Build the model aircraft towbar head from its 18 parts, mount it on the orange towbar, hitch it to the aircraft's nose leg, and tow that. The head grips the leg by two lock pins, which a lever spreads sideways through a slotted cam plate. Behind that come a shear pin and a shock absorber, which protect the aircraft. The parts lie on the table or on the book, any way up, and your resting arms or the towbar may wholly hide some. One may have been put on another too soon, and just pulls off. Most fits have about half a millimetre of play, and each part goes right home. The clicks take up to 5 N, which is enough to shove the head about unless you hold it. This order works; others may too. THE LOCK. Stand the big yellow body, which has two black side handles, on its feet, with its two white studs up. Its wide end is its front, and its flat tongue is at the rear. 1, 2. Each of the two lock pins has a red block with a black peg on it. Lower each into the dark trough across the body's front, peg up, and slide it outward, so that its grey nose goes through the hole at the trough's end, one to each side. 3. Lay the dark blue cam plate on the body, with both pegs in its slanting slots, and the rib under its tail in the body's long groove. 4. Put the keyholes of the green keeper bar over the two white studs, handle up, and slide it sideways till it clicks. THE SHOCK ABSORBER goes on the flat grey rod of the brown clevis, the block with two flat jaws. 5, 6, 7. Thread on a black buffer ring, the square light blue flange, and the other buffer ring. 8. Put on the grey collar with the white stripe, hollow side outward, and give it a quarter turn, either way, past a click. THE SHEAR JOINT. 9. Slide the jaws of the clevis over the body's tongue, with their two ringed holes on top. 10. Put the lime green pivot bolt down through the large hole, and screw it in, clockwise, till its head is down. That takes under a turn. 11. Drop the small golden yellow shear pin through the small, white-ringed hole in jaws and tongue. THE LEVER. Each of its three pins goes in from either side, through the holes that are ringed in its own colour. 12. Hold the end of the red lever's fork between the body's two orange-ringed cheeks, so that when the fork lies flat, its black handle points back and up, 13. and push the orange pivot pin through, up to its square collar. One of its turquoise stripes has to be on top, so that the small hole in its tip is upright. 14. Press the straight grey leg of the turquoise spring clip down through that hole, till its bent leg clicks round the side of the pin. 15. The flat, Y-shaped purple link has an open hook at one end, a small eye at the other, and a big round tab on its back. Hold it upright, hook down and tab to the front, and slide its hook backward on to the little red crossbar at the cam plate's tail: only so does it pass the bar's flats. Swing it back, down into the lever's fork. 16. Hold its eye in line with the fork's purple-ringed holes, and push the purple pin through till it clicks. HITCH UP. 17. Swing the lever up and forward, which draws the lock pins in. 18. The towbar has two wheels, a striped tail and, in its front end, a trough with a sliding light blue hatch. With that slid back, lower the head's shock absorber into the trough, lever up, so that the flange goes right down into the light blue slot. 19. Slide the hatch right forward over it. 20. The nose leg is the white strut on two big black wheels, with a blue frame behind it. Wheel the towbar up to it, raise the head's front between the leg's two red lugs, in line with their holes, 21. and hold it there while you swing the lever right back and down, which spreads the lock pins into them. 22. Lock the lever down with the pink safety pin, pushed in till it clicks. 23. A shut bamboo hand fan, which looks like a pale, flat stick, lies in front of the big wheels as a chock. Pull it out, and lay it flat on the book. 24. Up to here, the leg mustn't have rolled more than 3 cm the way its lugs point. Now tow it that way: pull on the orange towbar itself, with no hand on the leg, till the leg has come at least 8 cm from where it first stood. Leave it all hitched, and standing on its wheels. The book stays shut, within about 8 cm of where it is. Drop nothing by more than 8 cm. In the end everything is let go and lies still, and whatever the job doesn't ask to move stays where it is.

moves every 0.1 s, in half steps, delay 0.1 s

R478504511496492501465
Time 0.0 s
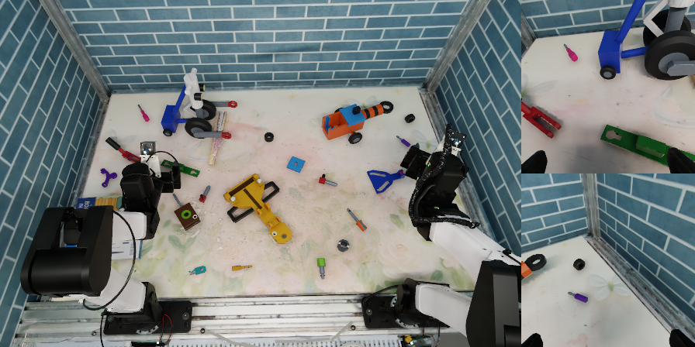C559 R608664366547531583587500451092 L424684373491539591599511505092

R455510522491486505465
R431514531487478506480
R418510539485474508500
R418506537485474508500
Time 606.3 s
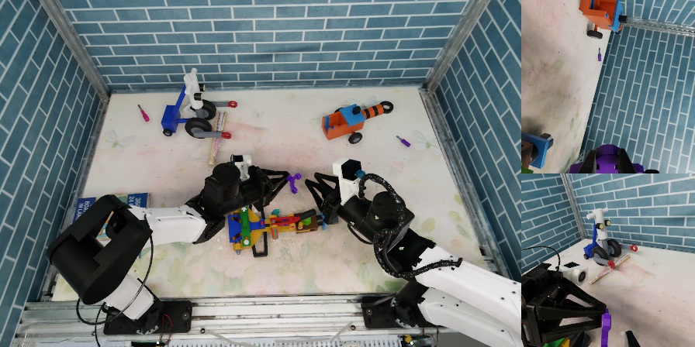C559 R524654342433511574574518564027 L513667350583524550512404526017

L517440506514500486490
L514446504514500488490
L508462501510500489490
L502478500505500495490
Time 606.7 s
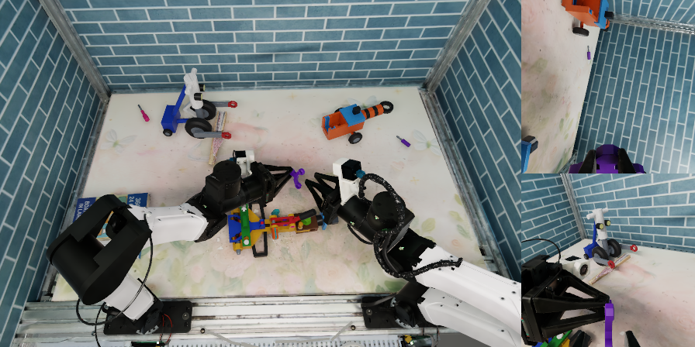C559 R524654342433511574574518564027 L515661351585517550507403522017

L500486502
L498492500
L498492500
L498494500
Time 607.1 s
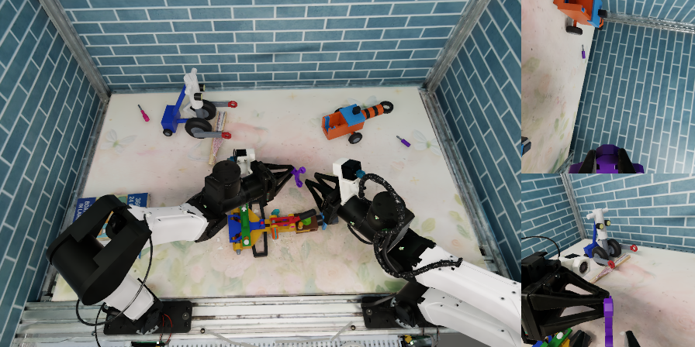C559 R524654342433511574574518564027 L515660351585516551506402521017

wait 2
L500504502
L500504500
L500504500
L500506500
L500504500
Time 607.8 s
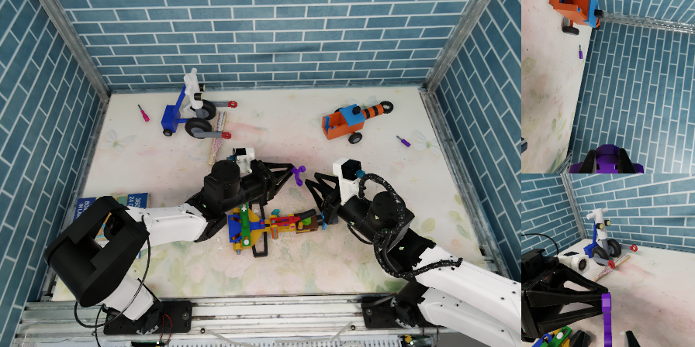C559 R524654342433511574574518564027 L515660351585516551506402520017

hold
hold
hold
hold
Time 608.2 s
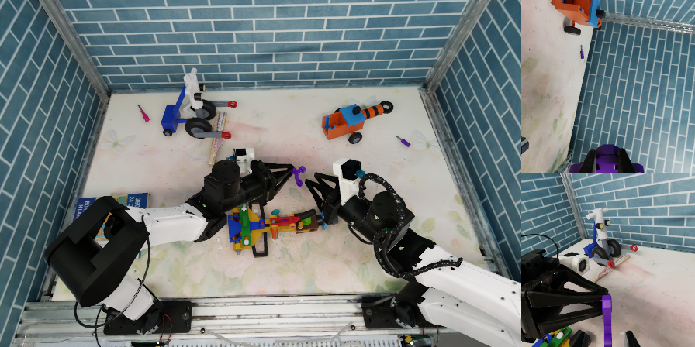C559 R524654342433511574574518564027 L515660351585516551506402521017

R492502513
R484502524500500498500
R484500526
R483490524
R483482520507498505500
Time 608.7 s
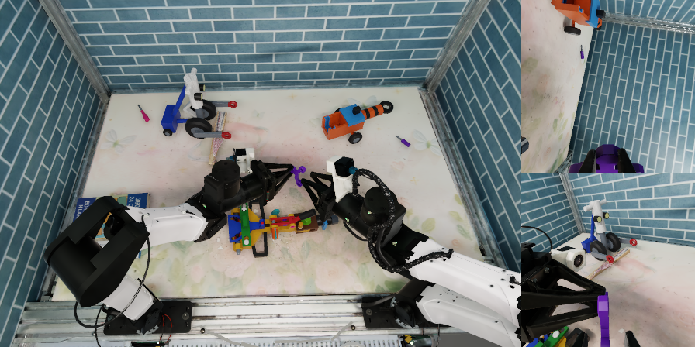C559 R522656345434515573575518564027 L515660351585516551506402521017

R485484518506498503500
R486486516506500503500
R488486514506500503500
R488488514506500503500
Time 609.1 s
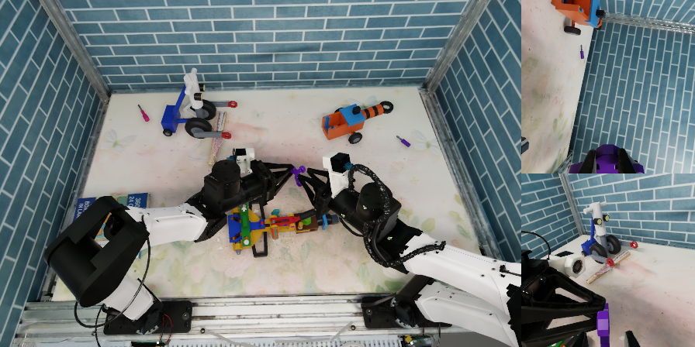C559 R520656347434514573575518564027 L515660351585516551506402521017

R486490514
R486490516
R488488512506498503500
R493490509
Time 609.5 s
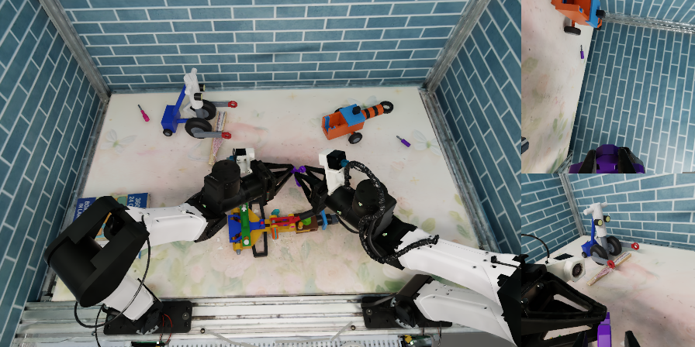C559 R518656349433515573575518564027 L515660351585516551506402521017

R495488505
R497490506
R497492504
R497492504
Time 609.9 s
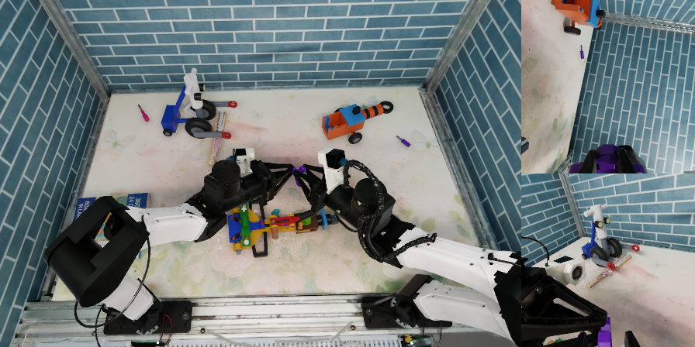C559 R518655349433513573574518564027 L515660351585516551506402521017

R499492504
R499494504
hold
hold
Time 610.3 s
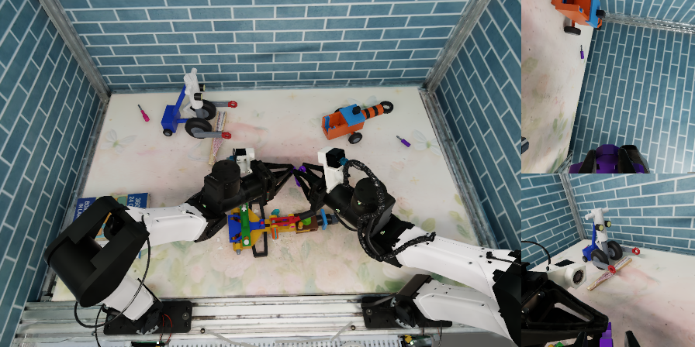C559 R518654349433512573574517565027 L515660351585516551506402521017

hold
hold
R500502498498500500473
R500502498498500500473
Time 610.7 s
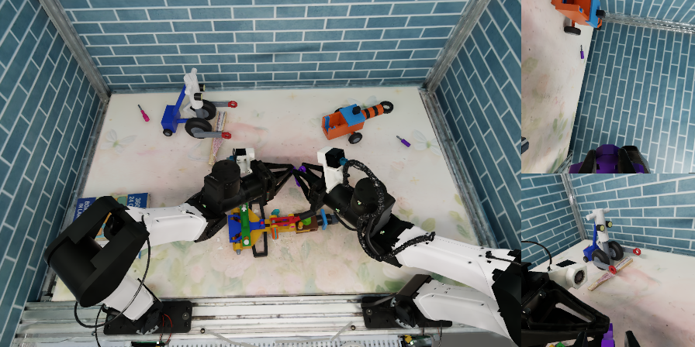C559 R518654349433512573574517565011 L515660351585516551506402521017

R500502498498500500490
R500502500498500500494
R500502498498500500494
R500502498498500500494
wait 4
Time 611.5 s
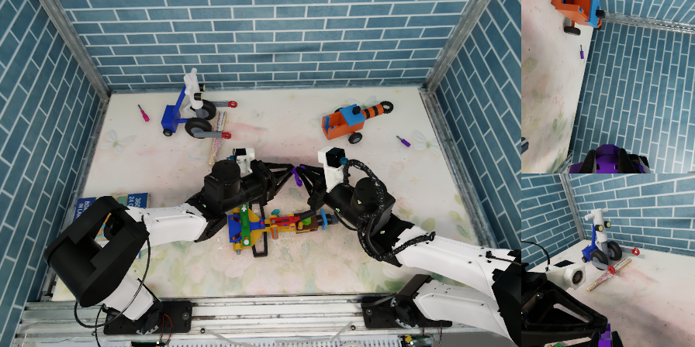C559 R518654350433512574574517565008 L515660351585516551506402521017

L500502500500500500522
L500502500502500500521
L498502500502500500516
hold
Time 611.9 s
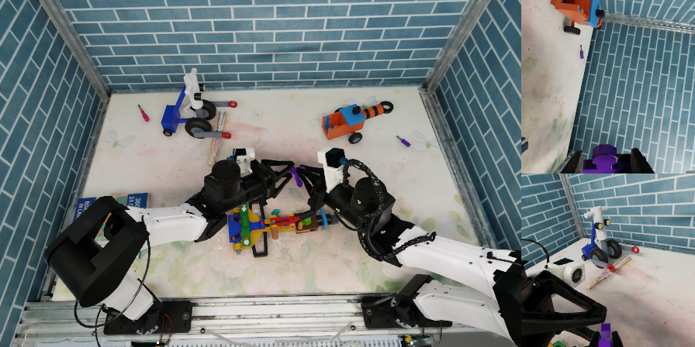C559 R518655349433513573574517564008 L515659351585516551506402520037

R500496500
R500496500 L498504500
R500496500 L500506500
R500496500 L500506500
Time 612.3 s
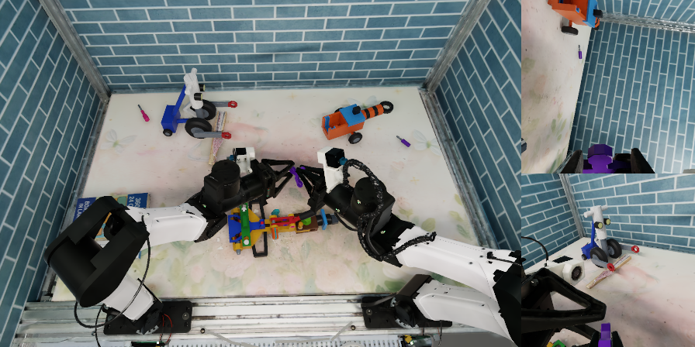C559 R518655349433513573574517565008 L515659351585515551506402519037

R509496507504500501494 L478502487
R520498515506498499494 L455498477
R514496512513492492494 L453496473511506510500
R505496507520486485494 L462486481526510516500
R489496494525480479494 L480492487535516523500
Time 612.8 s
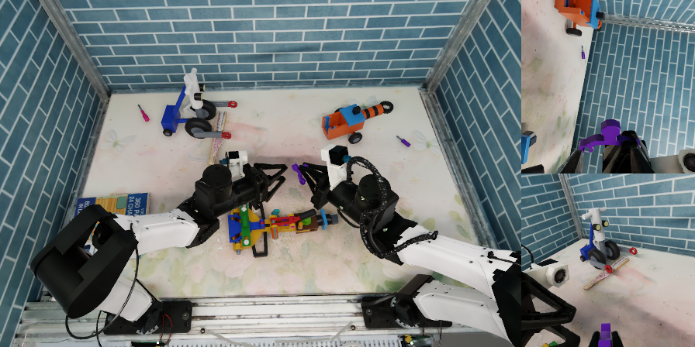C559 R520654350431512571572512568008 L510657349585514551509401512037

R483496492530478476494 L488506486536520529500
R481496493532478474494 L490510488538520532500
R482494496534478474494 L491506489542522530500
R482492496534478476494 L493500489544522528500
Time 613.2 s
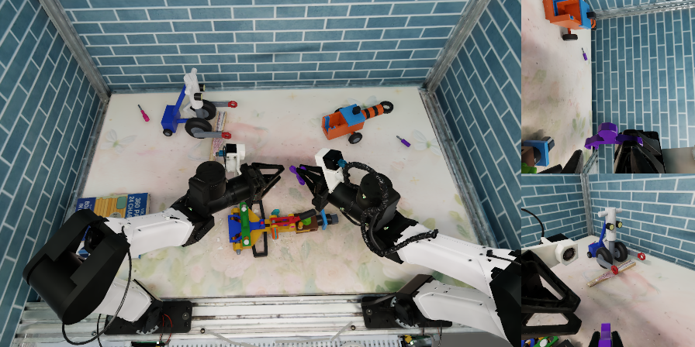C559 R517654348425511565565496576008 L508659348587517547524403492037

R482490496536478477494 L495494491547522527500
R482490496536476477494 L495490491547522525500
R483490494538476477494 L497486494549524525500
R485492494537478479494 L497480495549524523500
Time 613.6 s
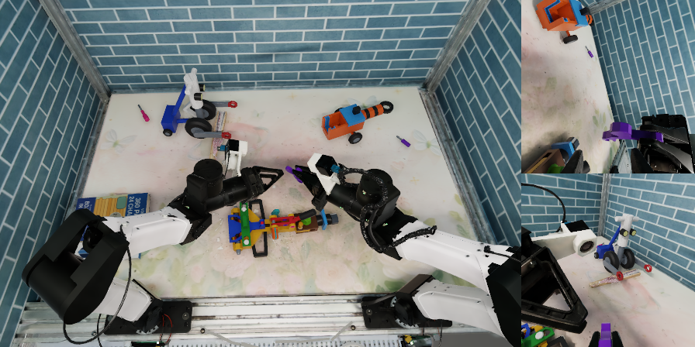C559 R514652347419510557554478581008 L507660347588520542534411469037

R485496492537478479494 L499478496552524521500
R485496492537478479494 L497480494552524521500
R487494492537478481494 L497482494552524521500
R487492492539478481494 L495482493552524519500
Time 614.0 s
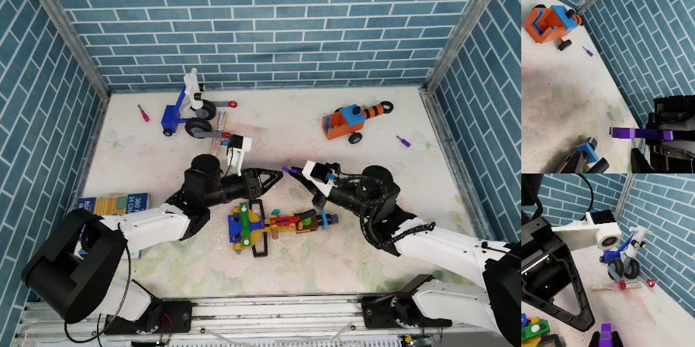C559 R512651345414508551544462581008 L507660347590520538539423449037

R489496492539478483494 L495480493552524519500
R489498492539478483494 L495480493552524519500
R489498490539480483494 L495478493552524517500
R489496490540480485494 L495478493552524517500
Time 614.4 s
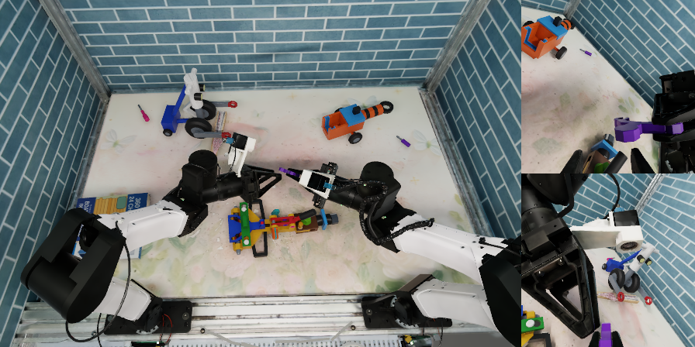C559 R510650343409507541531444577008 L506659346592520533539445426037

R491496491540480485494 L493478493552524515500
R493498491540480485494 L493478491552524515500
R493500491540480485494 L493478491553524513500
R493500489538480487494 L493478491553524513500
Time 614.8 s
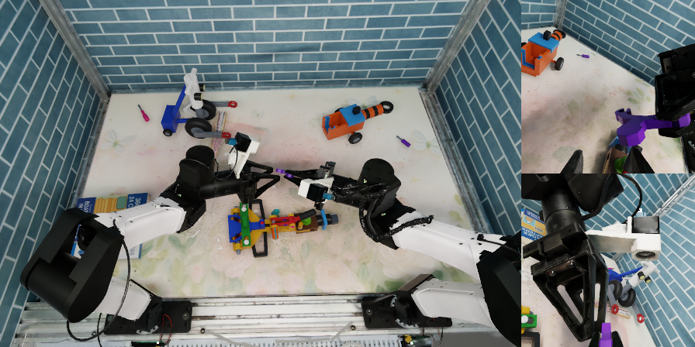C559 R509649341406505534521430569008 L505659346593520529535464413037

R493502491536480489494 L493478491553524513500
R497504494532484490494 L491476491553524511500
R499504496527486492494 L491478491553524511500
R500506498519492495494 L491478491551524511500
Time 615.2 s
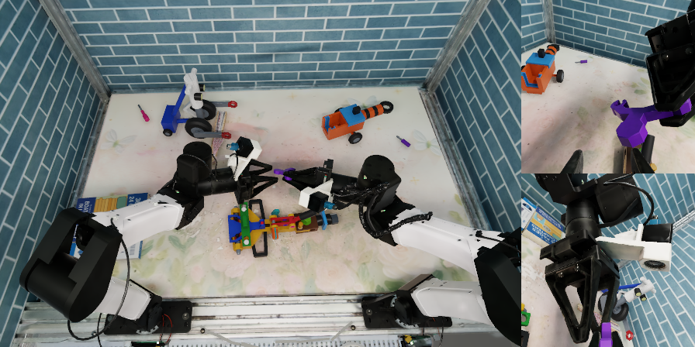C559 R508648339404504526513420558008 L504658346595520525528490404037

R500508502511494495494 L491478489551524509500
R501510504505498497494 L491476489551524509500
R501510506 L490478488551524509500
R503510508 L490478488551524507500
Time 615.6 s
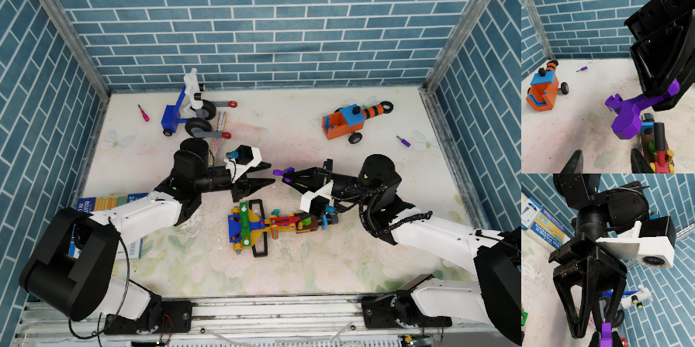C559 R508648338403503524511417555008 L503657345596520520517518403037

R503510508 L488476488553524508500
R503510508 L488478486552526505500
R501506506 L488476486552526505500
L488476486552524503500
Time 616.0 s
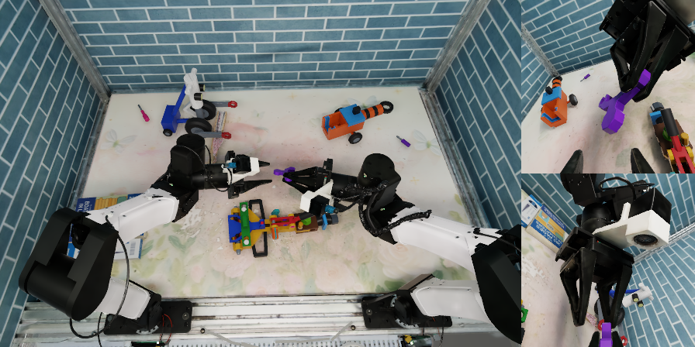C559 R508649339403504524510417555008 L502656345597519516507541409037

L488478484552524503500
L486480484550524503500
L486478484550524503500
L486476486550522501500
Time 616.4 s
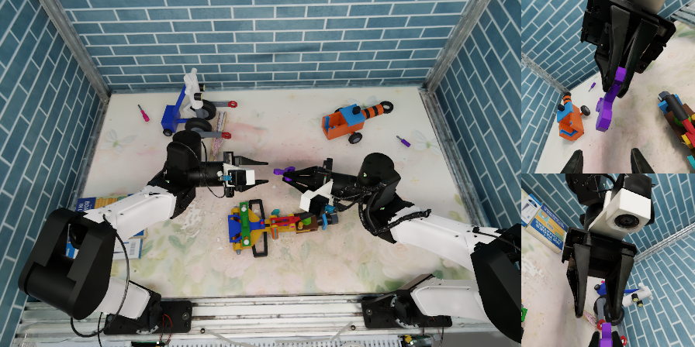C559 R508649339403504524510417554008 L500654344598517511497566425037

L486478484550522501500
L486478484542520500500
L488478484536518499500
L492480487522514499500
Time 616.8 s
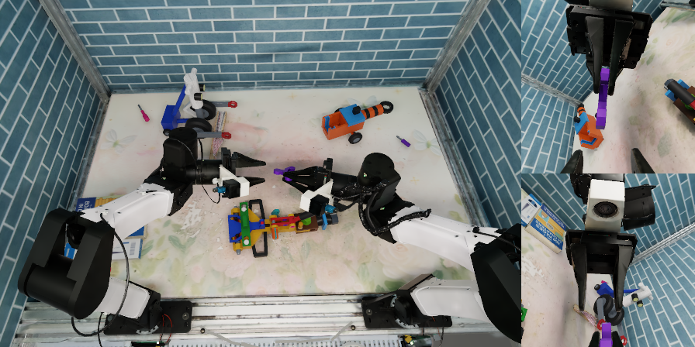C559 R508649339403504524510417554008 L499653344598516508492580440037

L494482487512510498500
L493484489504508499500
L493486491498506498500
L495486491496506497500
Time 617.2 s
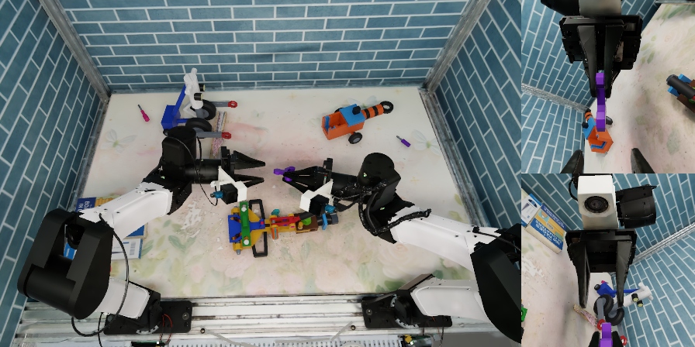C559 R508649339403504524510417555008 L498653343599516506490584446037

L495486491496504499500
L497488494
L497492494
hold
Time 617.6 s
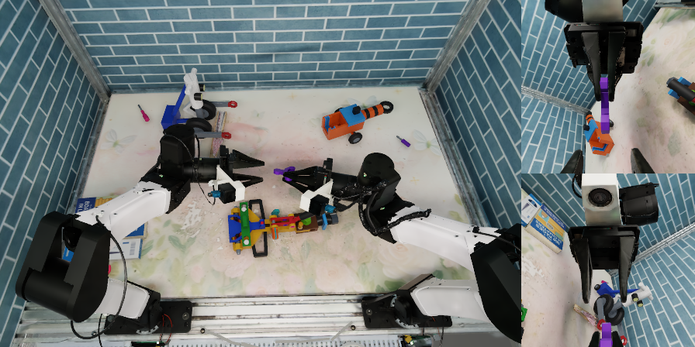C559 R508649339403504524510417555008 L498651342599515504490584446037

L498504500
hold
hold
hold
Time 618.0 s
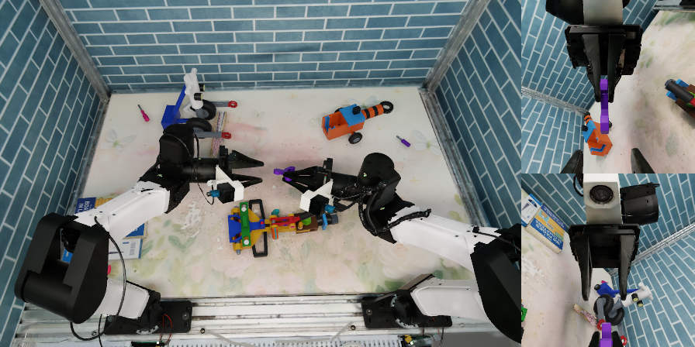C559 R508649339403504524510417555008 L497651342599515504489583445037

hold
L518502501500502498489
L532504502502504498489
L536504503500504498493
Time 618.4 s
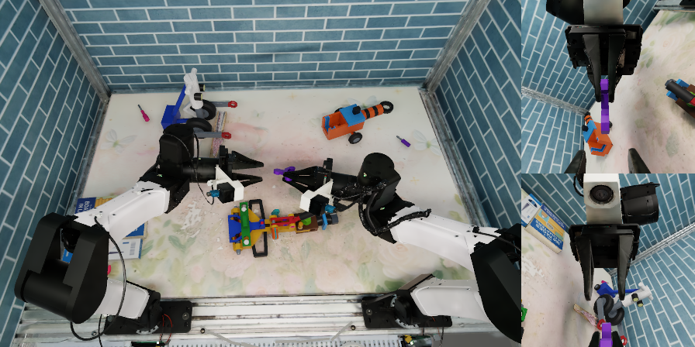C559 R508649339403504524510417555008 L499651342599515503489583446026

L538508503
L533508507
L527508508
L525508510
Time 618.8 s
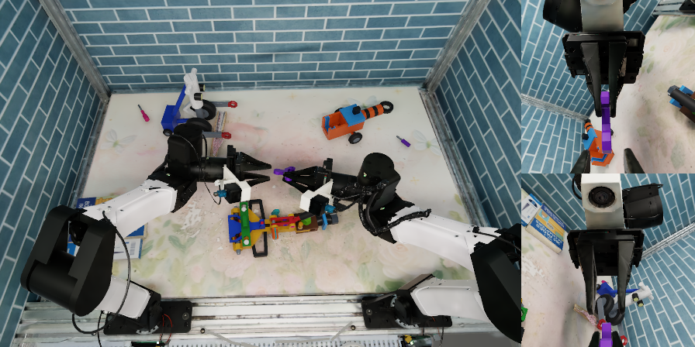C559 R508649339403504524510417555008 L503651342599514501489584446026

L523510509
L523510509
L525512510
L525510510
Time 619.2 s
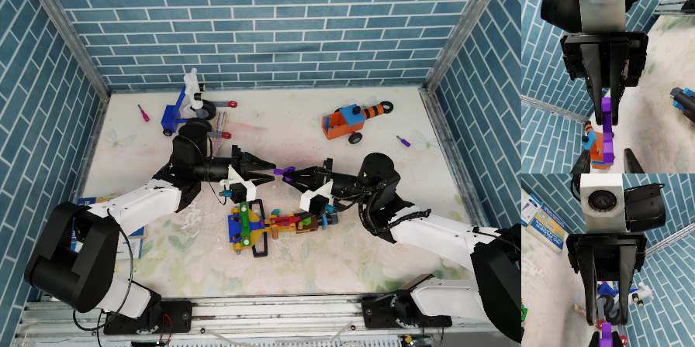C559 R508649339403504524510417555008 L505651342599514501489584446026

L521510509
L515508508
L511508508
L509510507
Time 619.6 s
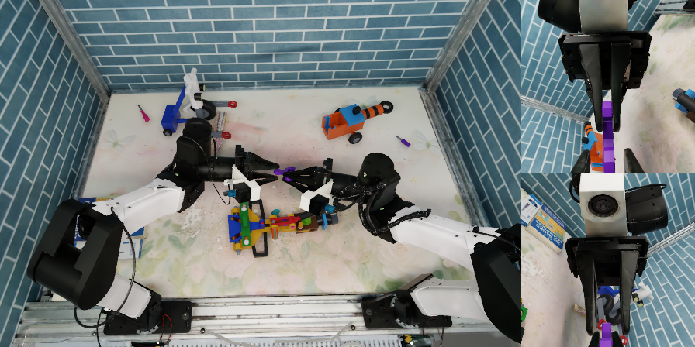C559 R508649339403504524510417555008 L506651342599514501489584446026

L509510507
L509510505
L507508505
L506504503
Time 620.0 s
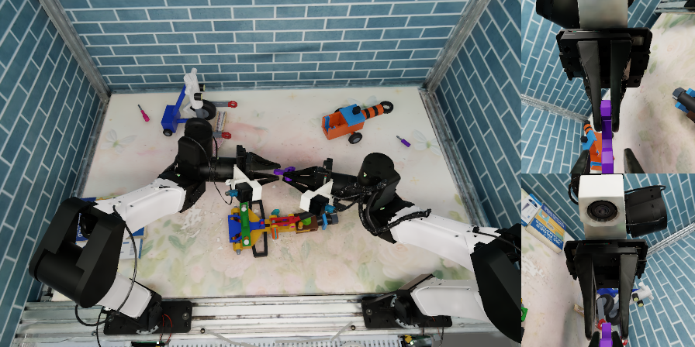C559 R508649339403504524510417555008 L507652343599515502489583445026

hold
hold
hold
hold
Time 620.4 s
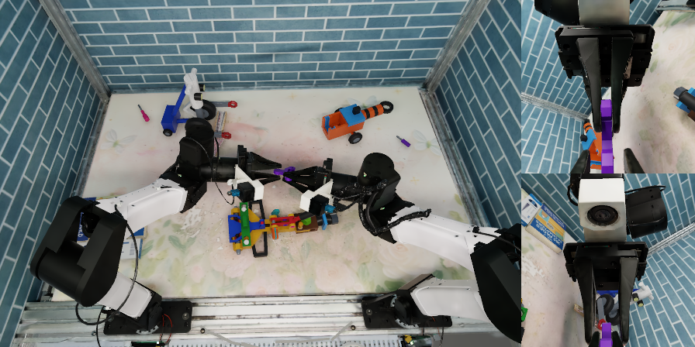C559 R508649339403504524510417555008 L508652343599515503489583445026

L500500500500500500474
L500500500500500500474
L500500500500500500490
L500500500500500500493
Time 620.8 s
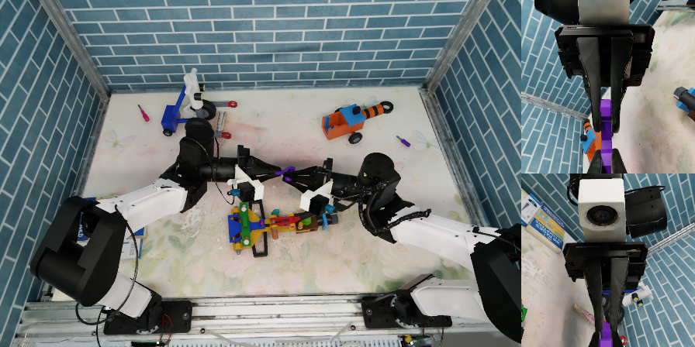C559 R508649339403504525510417555008 L508652343599515503490583445007

L498500500500500500493
L498500500502500500493
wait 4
R500502498500500500521
R500502498500500500521
R500502498500500500517
hold
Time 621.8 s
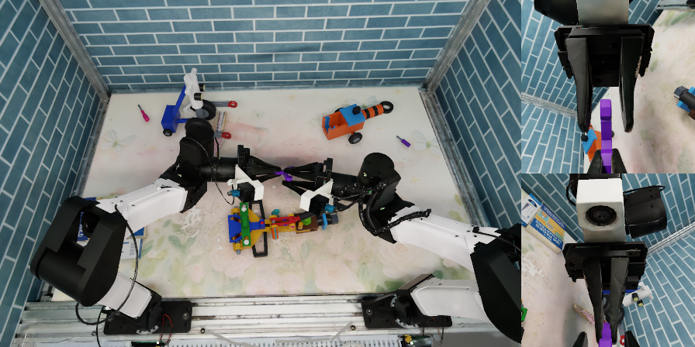C559 R508649339403504525510417555027 L508652343599515503489584446007

hold
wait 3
R525500495 L488504502496498501493
R550500491 L473508508494498501493
R543516510485500490500 L467516501483496504493
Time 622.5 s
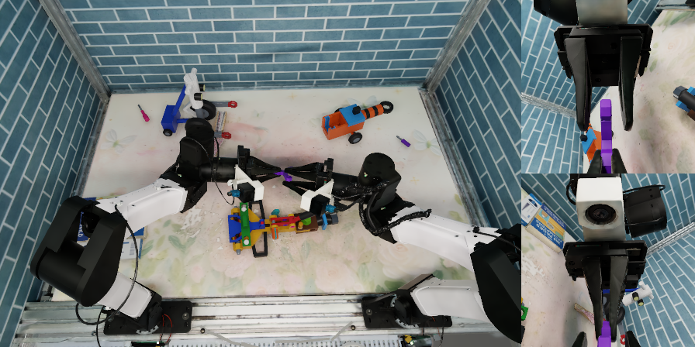C559 R511649340404505526511417555028 L507653343599515503489583445007

R520528529472498484500 L464522495475494505493
R494548544461496476500 L469530479467494503493
R487558553455498474500 L472534472461494505493
R487570547452498471500 L471534474459492504493
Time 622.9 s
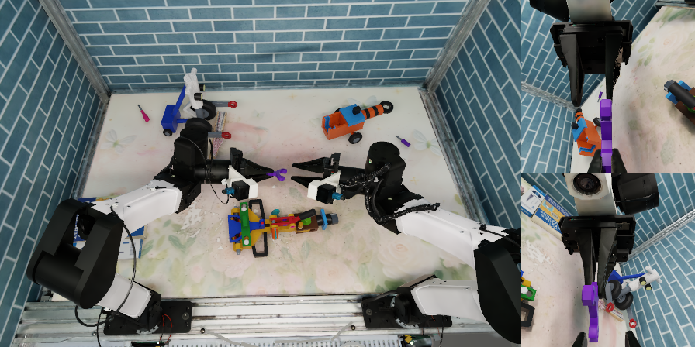C559 R512654347405518525504428569028 L502658343598519506490574433007

R490574541452498469500 L473532476457490504493
R491574533452498469500 L471532476457490504493
R492576525452498467500 L471534476457488506493
R496576518452498467500 L471536478457488506493
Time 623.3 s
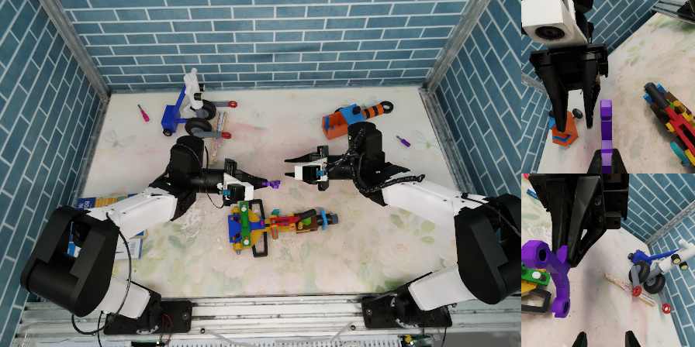C559 R510663354408534518495443582028 L499662340597523507491561422007

R498576512450498465500 L473538476457486506493
R501576504450496467500 L473540476457486506493
R504574499450496467500 L471540476457484506493
R510572489450494467500 L471536478457484506493
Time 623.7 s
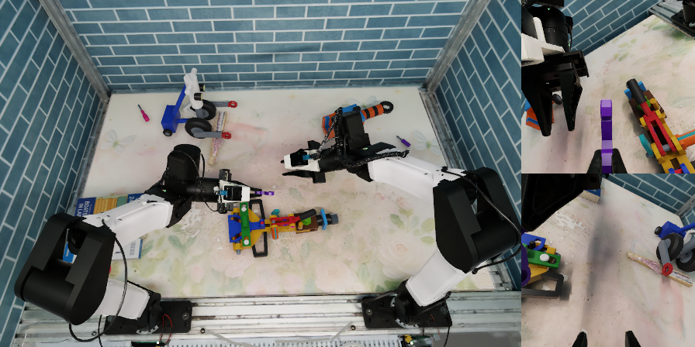C559 R509673359414550508488465593028 L496667336596527507494544411007

R511568481450492467500 L471536476459484506493
R514562476448490466500 L471538476459484506493
R517558468448490466500 L471542474457484506493
R520554460446490468500 L471542474457484506493
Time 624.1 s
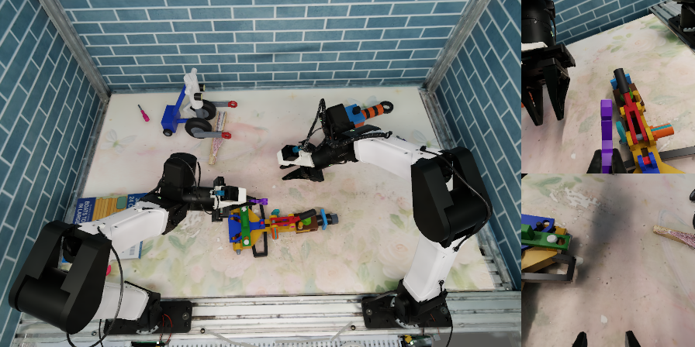C559 R510683360423564492482491598028 L492673332594533508500524403007

R521550452446488468500 L474542472459484506493
R523542449444488468500 L476538472463484505493
R524536445444486470500 L477536475467486503493
R519522448457488478500 L484524486477488503493
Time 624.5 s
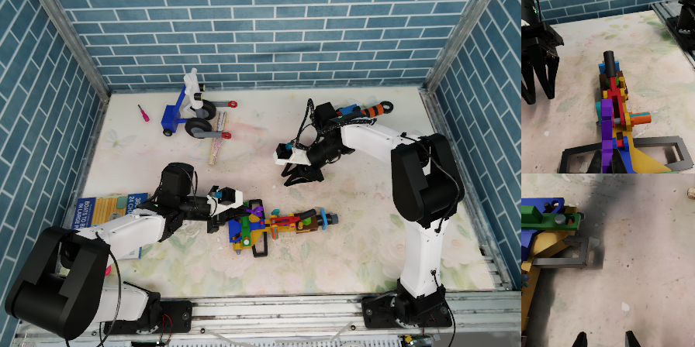C559 R511689359432569477480513597028 L489678328593537508506509401007

R520514446458488480500 L487522492484492502493
R519508448462490483500 L491522495490494501493
R514506456464490483500 L491524493490496501493
R514506458468490485500 L493524495492496501493
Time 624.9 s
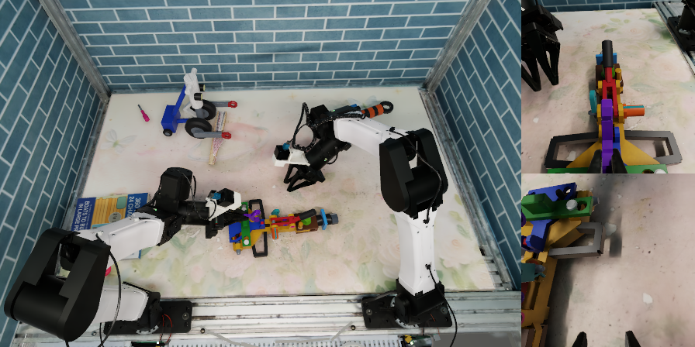C559 R513692355438570463479530593028 L488681327592538509508502400007

R512502459469490488500 L494524497494496499493
R512500459471490488500 L494524499
R510498461473492488500 L494526499
R509498463475492490500 L496520499
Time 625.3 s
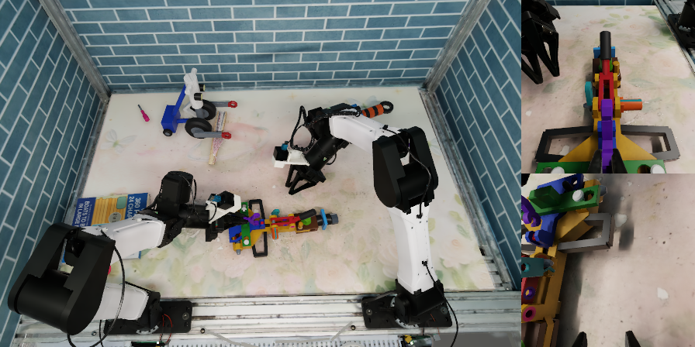C559 R514693353442569457479538590028 L487684327592539509509500400007

R507496465479492493500 L496512501
R506496471482492496500 L496508501
R504496472486494496500 L496506499
R503496476488494496500 L496508499
